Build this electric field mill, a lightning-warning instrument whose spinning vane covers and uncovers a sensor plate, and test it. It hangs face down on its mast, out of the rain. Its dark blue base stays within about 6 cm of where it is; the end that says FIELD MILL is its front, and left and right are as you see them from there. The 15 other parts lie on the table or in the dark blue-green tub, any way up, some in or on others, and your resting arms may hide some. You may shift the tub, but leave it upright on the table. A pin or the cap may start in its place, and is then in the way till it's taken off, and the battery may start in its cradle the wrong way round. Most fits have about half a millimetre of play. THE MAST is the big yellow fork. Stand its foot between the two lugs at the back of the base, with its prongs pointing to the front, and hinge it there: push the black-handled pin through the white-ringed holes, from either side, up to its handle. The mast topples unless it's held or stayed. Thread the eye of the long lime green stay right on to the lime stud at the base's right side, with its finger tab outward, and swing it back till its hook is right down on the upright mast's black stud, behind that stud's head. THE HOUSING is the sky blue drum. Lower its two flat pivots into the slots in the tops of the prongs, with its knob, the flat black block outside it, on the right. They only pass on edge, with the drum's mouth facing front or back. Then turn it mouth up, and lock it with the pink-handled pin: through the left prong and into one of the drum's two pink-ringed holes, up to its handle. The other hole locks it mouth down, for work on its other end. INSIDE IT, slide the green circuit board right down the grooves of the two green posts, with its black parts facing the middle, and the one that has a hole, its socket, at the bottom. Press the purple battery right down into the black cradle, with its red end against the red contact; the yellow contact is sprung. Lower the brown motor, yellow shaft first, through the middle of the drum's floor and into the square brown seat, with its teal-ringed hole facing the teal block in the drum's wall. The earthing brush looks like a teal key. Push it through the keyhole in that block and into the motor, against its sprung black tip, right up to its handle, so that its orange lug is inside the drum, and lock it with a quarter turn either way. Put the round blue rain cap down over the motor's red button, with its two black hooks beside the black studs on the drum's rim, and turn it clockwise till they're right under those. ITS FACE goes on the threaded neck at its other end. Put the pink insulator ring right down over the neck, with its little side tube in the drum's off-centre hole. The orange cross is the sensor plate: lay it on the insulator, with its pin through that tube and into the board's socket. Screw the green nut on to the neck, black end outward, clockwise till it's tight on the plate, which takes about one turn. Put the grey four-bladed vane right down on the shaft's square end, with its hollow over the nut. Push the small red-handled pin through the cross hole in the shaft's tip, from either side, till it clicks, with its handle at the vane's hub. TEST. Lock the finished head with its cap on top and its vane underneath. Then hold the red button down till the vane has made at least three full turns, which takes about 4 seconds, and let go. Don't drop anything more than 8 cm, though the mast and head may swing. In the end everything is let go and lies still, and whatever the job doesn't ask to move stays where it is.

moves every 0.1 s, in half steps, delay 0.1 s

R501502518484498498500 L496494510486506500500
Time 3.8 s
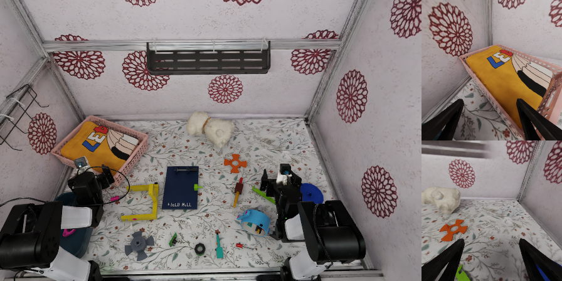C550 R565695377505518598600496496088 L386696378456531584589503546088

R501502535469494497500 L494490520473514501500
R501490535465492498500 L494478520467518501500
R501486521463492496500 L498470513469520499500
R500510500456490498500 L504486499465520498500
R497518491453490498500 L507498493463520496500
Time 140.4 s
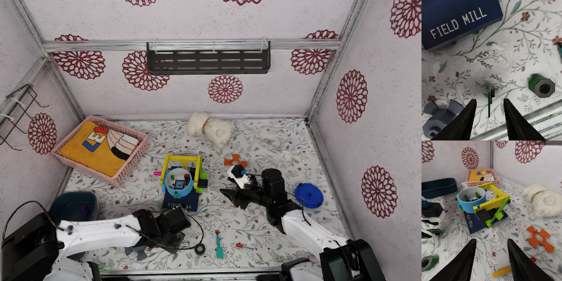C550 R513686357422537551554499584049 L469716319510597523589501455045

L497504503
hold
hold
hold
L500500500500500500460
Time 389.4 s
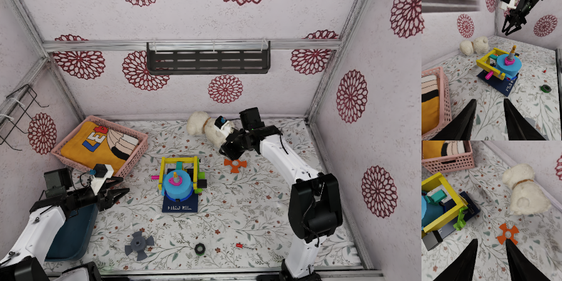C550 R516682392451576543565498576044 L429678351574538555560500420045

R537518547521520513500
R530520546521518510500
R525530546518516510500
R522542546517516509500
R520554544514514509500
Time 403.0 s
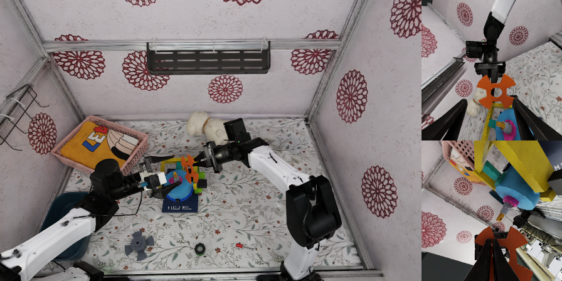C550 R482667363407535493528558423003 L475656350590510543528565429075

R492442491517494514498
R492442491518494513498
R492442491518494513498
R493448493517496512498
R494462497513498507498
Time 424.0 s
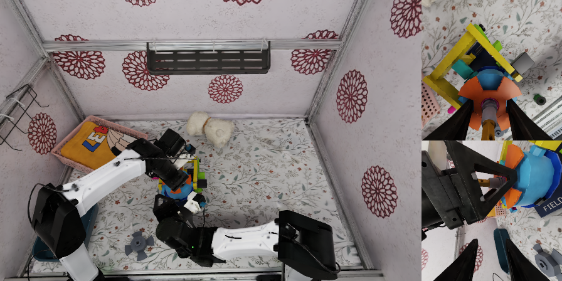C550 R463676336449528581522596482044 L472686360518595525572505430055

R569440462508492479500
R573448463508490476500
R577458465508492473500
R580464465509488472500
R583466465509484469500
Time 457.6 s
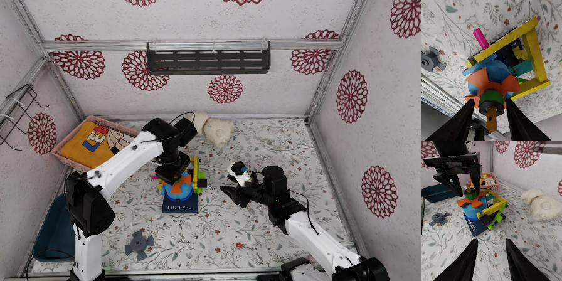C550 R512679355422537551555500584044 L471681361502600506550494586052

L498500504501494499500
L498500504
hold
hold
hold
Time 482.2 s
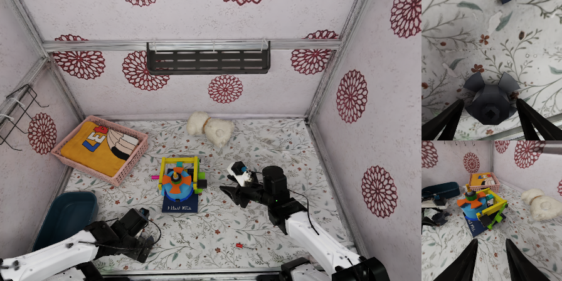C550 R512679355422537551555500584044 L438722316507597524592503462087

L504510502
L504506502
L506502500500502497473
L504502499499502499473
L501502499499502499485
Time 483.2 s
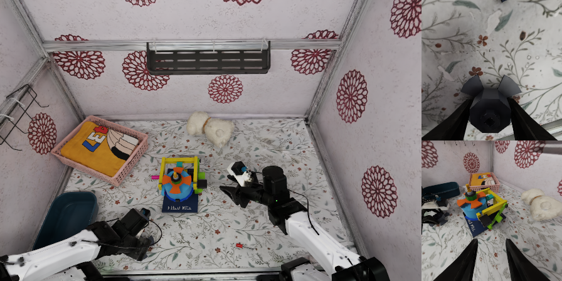C550 R512679355422537551555500584044 L439723317508597523592502461050

L500500497497500500488
L499500499499500501489
L499500499499498501489
L499500499500498500489
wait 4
L501466499
L500430497497500500490
L512392513499502499490
L525372526501506499490
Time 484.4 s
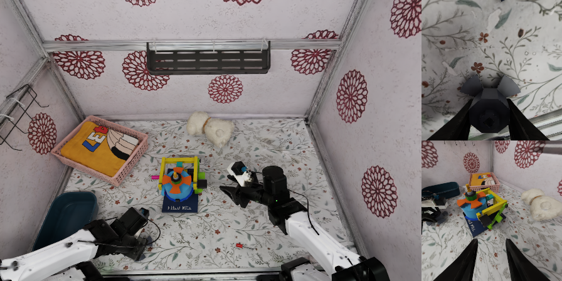C550 R512679355422537551555500584044 L439715317508597522592501461050

L528376532500512503490
L525384529496516507490
L530390535496518507490
L534392542497520506490
L541398549498524507490
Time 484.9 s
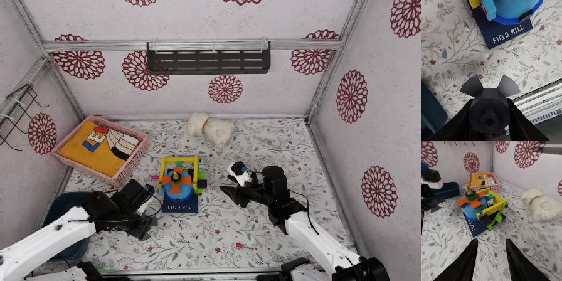C550 R512679355422537551555500584044 L448691326511597523589501455050

L543402553498526507490
L547406560500526506490
L547408563501526504490
L554410570504528502490
L558412578506530500490
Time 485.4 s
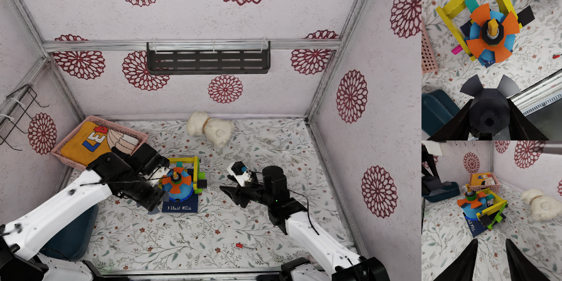C550 R512679355422537551555500584044 L459671340512597522582503443050

L555434575508528500490
L549454572510524499490
L541472560510520499490
L534478553509516497490
L529494544509512497490
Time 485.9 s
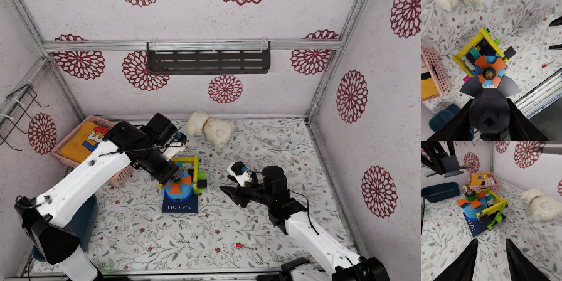C550 R512679355422537551555500584044 L469662354516596525575505434050

L523508536506510497490
L521514533506510497490
L522514534507508496490
L518514527507506496490
L512514519506504497490
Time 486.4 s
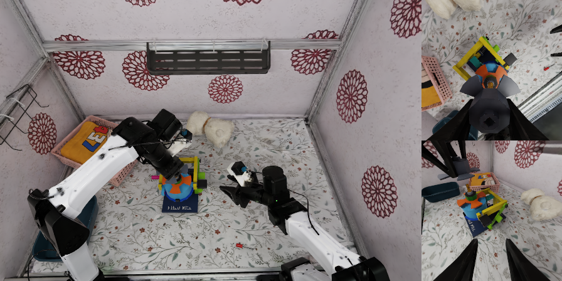C550 R512679355422537551555500584044 L471665358517595525572505431050

L508518511
L507516510503504497490
L505512509504504499490
L505504509506504497490
L507498510506504497490
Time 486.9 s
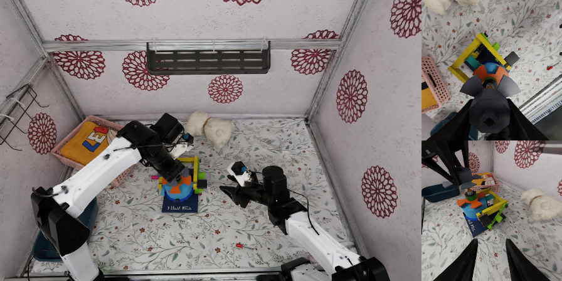C550 R512679355422537551555500584044 L471670358515596522572505431050

L507494510507502496490
L507490510507502496490
L507490510507502496490
L507490510507502496490
L507490510507502496490
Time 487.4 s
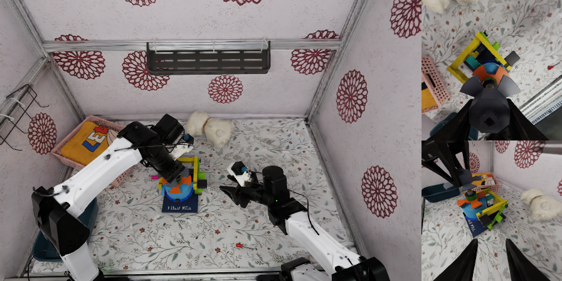C550 R512679355422537551555500584044 L471670358515596523572505431050

L505492509506502497490
L503492506
L500494503
L500494503
L500494500
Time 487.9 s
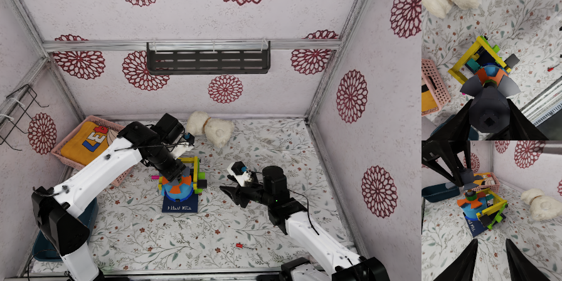C550 R512679355422537551555500584044 L472670359516596524571506430050

L500494500
L499494501
L500496500
L500496500
L500494500
L500496500
L500496500
L500496500
L500496500
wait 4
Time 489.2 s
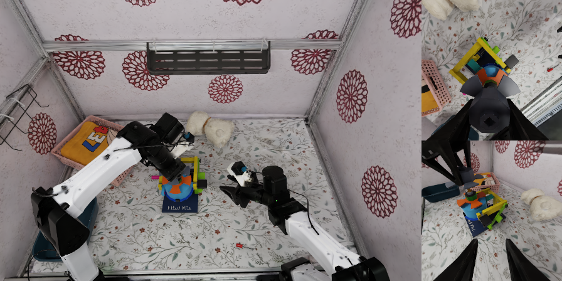C550 R512679355422537551555500584044 L472669359517595525571506430050

L499506499
L497512500
L497518500
L497526500
L499528501
L500528503
L501528507
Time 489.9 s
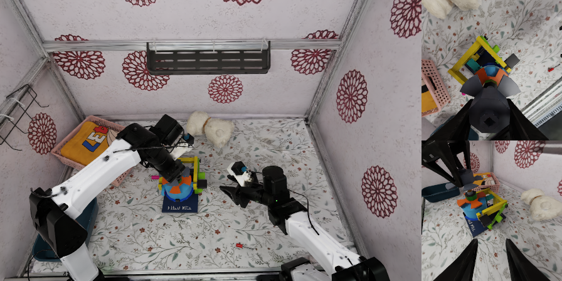C550 R512679355422537551555500584044 L472670359517595525571506430050

L500526506
L500528503
L499530501
L499528501
L499524501
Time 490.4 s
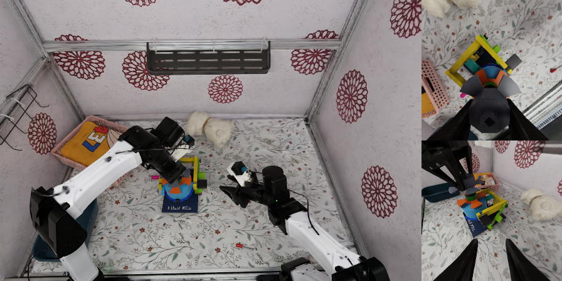C550 R512679355422537551555500584044 L472674359517595525571506430050

L500520503
L499520501
L499518501
L497516500
L497516500
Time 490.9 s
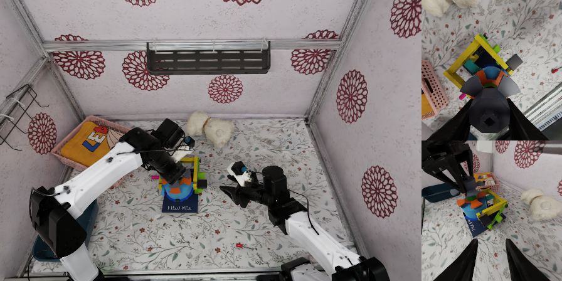C550 R512679355422537551555500584044 L472674360517595526571506430050

L497516500
L497516500
L497512500
L499508499
hold
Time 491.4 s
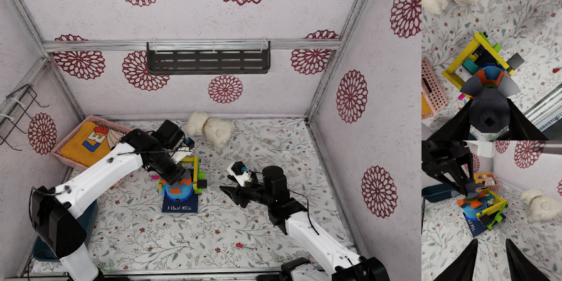C550 R512679355422537551555500584044 L472676359517595525571506430050

hold
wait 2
L500506500
L500512500
L500514500
L501508501
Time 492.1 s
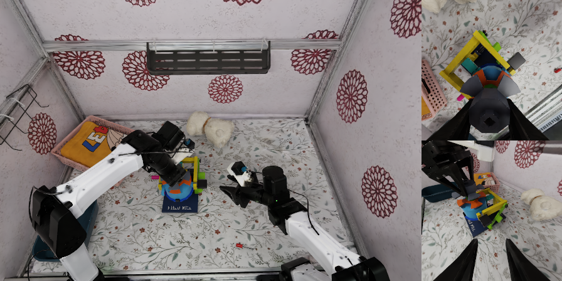C550 R512679355422537551555500584044 L472678359516596524571506430050

L501504501
L500504500
L500506500
L500504500
L500506500
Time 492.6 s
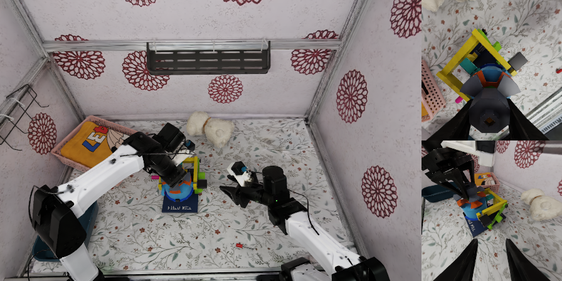C550 R512679355422537551555500584044 L472680360516596524571506430050

L500508500
L499510501
L499510501
L499510501
L500510500
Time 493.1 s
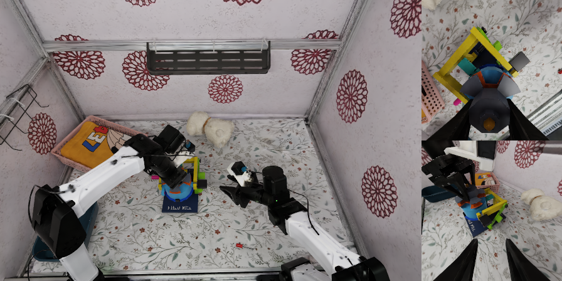C550 R512679355422537551555500584044 L472682360516596525571506430050

L500508500
L500508500
L500508500
L500508500
L500512500
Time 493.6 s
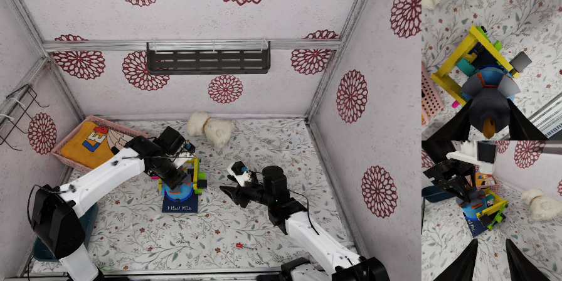C550 R512679355422537551555500584044 L472683360517595525571506430050

L500510500
L499510499
L499510499
L499510499
L499510499
L499510499
L499510499
L500500500500500500490
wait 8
L500500500500500500521
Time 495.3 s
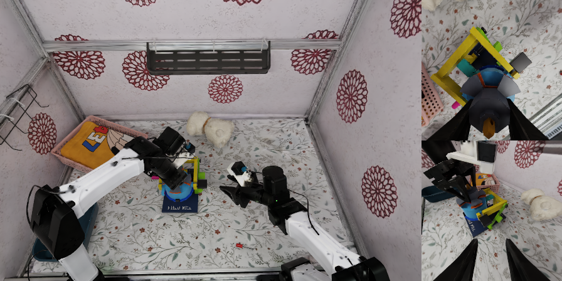C550 R512679355422537551555500584044 L472683360517595526571506430050

L500500500500500500521
L500500500500500500516
L501496501
L501496501
L503496503
L501496501
L501496501
L501496501
L501496501
L501496501
L501496501
L501496501
L501496501
L501496501
L501496501
L501496501
hold
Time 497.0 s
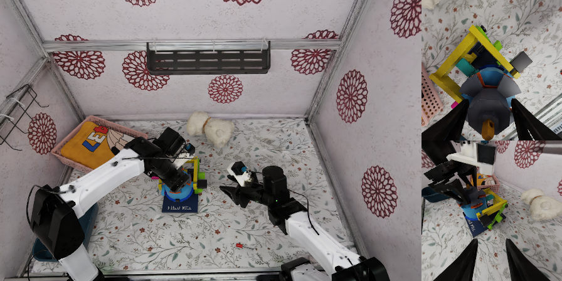C550 R512679355422537551555500584044 L472683360517595526571506430070

hold
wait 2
R528494512494510497500 L497480494
R555488525490520496500 L492462489497500503500
R552486525490518496500 L490462487
R559474521492520494500 L496452479496506504483
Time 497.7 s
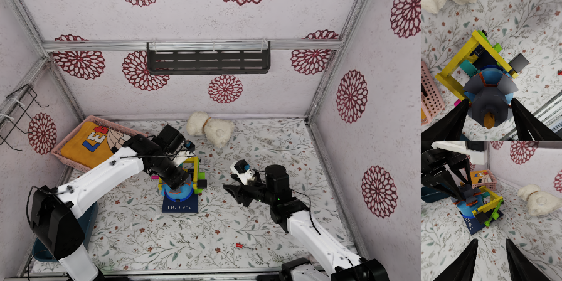C550 R518679358427540556561502579044 L472678361518594527571506430070

R565474515489520494500 L501446466490510507483
R568476513487522493500 L505440465490512507490
R576474507485524495500 L526448461490520507500
R575476497482524495500 L543474453486530511500
R574480493482524495500 L552490453484532512500
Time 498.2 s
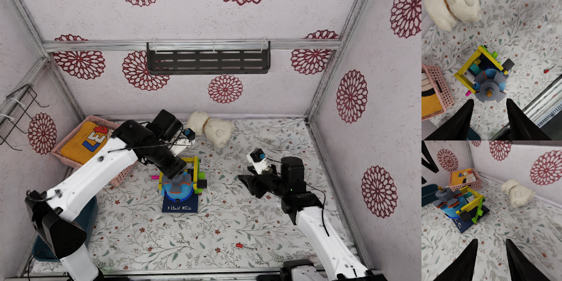C550 R532674362438546564574506567044 L476662358521593528566508425054

R572476486480524497500 L560514450486536514500
R573476477480524497500 L562530446487538512500
R568478476482522498500 L559540449487536512500
R563476470483520500500 L563548450487536510500
R557476467483520500500 L566550453490536510500
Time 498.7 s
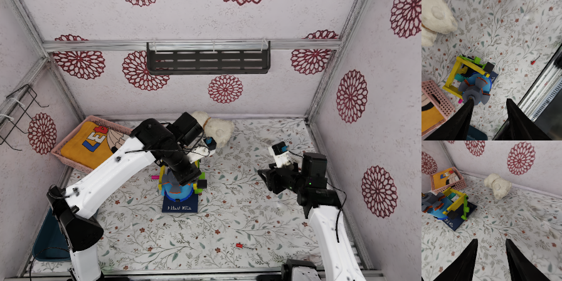C550 R548669361452553570585510551044 L489663350522595520548507412054

R553472466484520501500 L567552452491536508500
R545468468490516501500 L570554449491536505500
R537468472494514500500 L570554449493536504500
R532470475497512500500 L570556449493536504500
R517478481499506501500 L572562445493536507500
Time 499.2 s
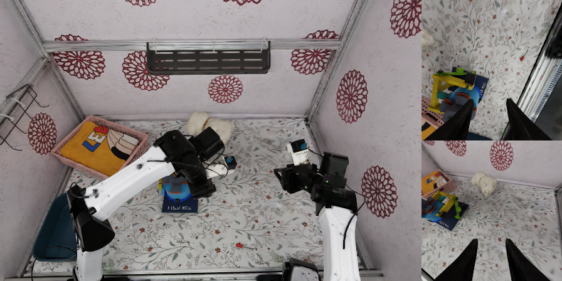C550 R560663358463557573592513537044 L501669340523597513527506404054

R506484486 L569568442493534507500
R496490490 L569568442493534504500
R493490493 L548548460494524503500
R494488494 L545556460494524503500
R494488494 L546568456494524506500
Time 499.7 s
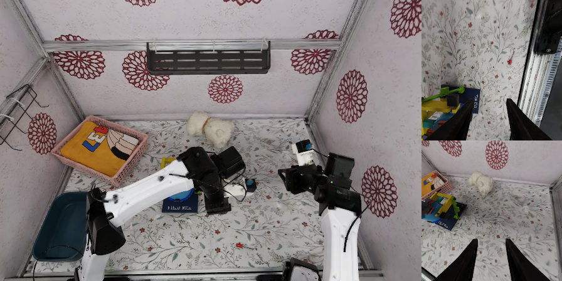C550 R561663357464557573593513535044 L512677331524597508509506401054

R496490496 L555580447494528506500
R496492496 L543570456494522506500
R497496497 L536578460494520506500
L532586464494518506500
L533600463493518507500
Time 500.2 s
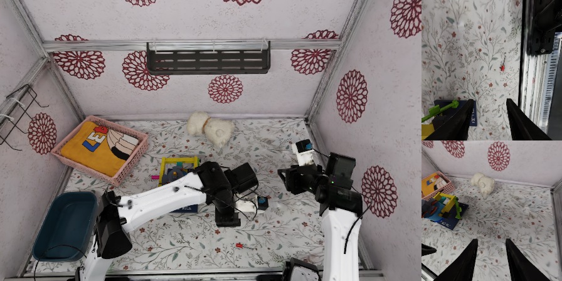C550 R560661356463556574592513537044 L519686325524597505496506400054

L531610460491518508500
L525604459491516508500
L516592465493514507500
L513576471494512506500
L508560476494508506500
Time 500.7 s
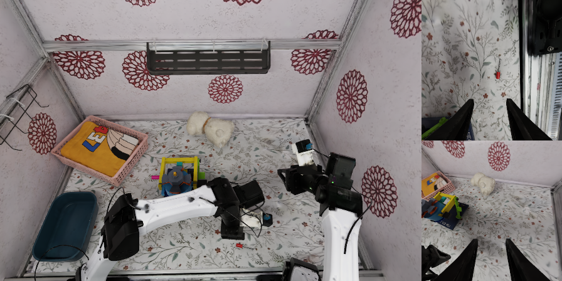C550 R560661356462556574592513537044 L523700320521598501488504401054

L503558477493508507500
L496558479493506507500
L492560477493506510500
L491558476491504511500
L493552476493504510500
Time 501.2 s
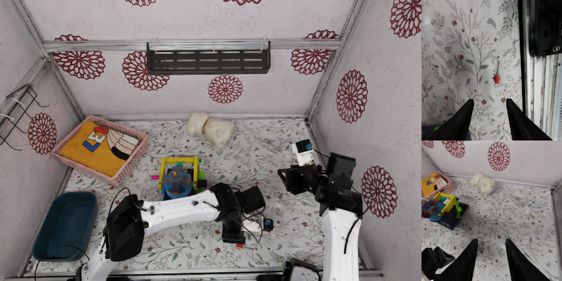C550 R560661356462556574592513537044 L524704319521598501486504401054

L492552477493504510500
L489554477491504511500
L489552480491504511500
L489548480493504510500
L489542480493504510500
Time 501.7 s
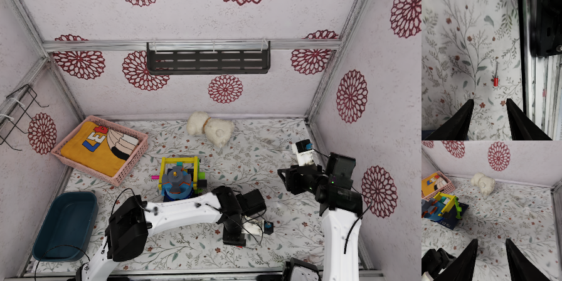C550 R560661356462556574592513537044 L525707318520598500486503401054

L488538481493504510500
L489536480493504510500
L489534480493504510500
L489532483494504508500
L490522487496502507500
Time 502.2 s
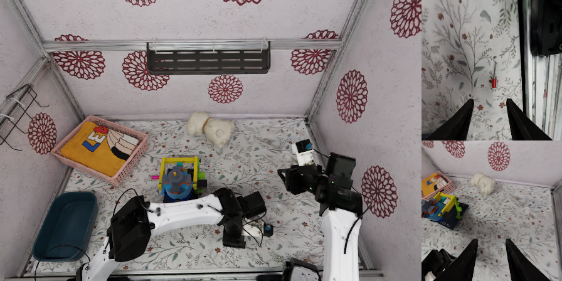C550 R560661356462556574592513537044 L524711316517599498484501401054

L493508496
hold
hold
hold
hold
L501496501
hold
hold
L501496501
hold
hold
hold
L501498501
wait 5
L504516502500504497500
L506530500500508497500
L504536499500508500500
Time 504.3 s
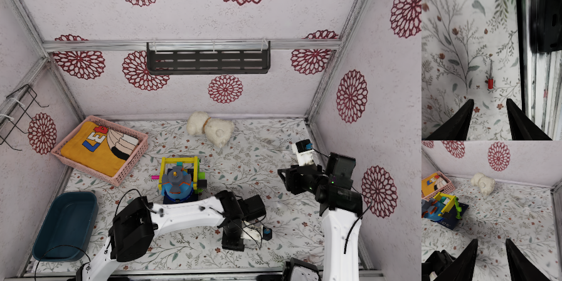C550 R560661356463556574592513537044 L524712316517599497483500401053

L504542496499508501500
L503546497499506501500
L502546496
L497538494
L500534494
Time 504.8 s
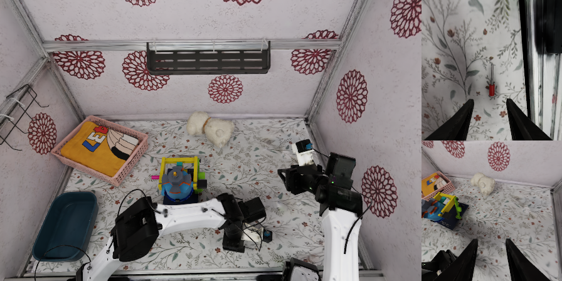C550 R560661356463556574592513537044 L525717316517598497480501402053

L500534494
L499534493
L497538491
L496538493
L497532491
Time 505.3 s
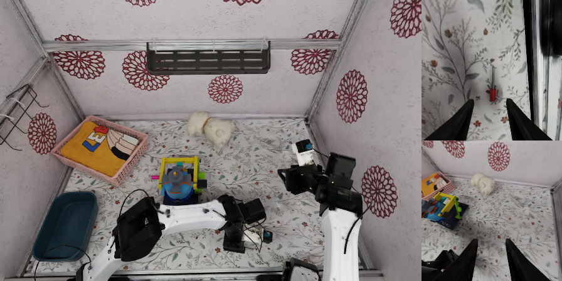C550 R560661356463556574592513537044 L525719316518598497480501402053

L495528491
L495524491497502503468
L495522491497502503468
L493520490497502506483
L493520490
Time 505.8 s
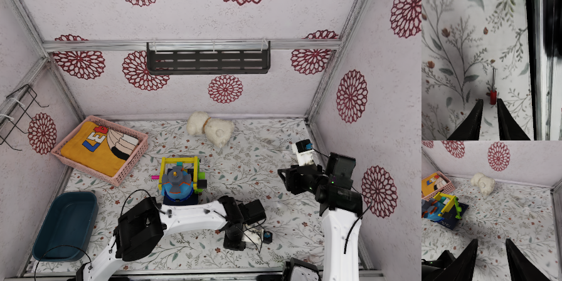C550 R560661356463556574592513537044 L526720316518598497480501402022

L495518491
L494512494
L494506497499502501478
L496502498500502500478
L497500500500500500491
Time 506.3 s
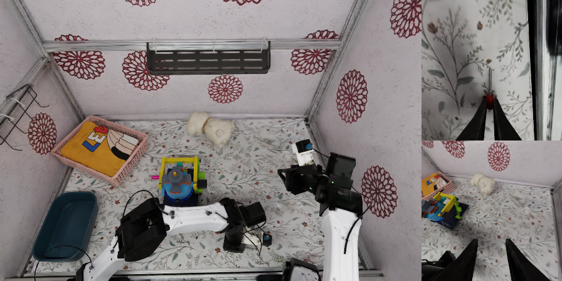C550 R560661356463556574592513537044 L525723315516599496479499402010

L497500500500500500491
L497500500500500500491
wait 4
R483498511494494506492 L496470501
R466496519487488512492 L493440504
R464494520486488514495 L497432506
R456490520483486517500 L486410517
